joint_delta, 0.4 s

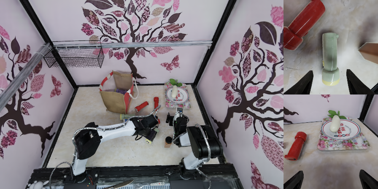R joints 4 92 13 59 9 5, 360 -306 89, 94 -9 -34, -10 -99 -3, 93. L joints -63 117 87 -37 -1 -24, 224 -114 77, 21 -33 -92, -63 -77 13, 60. Camera -128 -59 913, 64 0 -77, -2 -100 -1

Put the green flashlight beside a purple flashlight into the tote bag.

L498567504562497485501
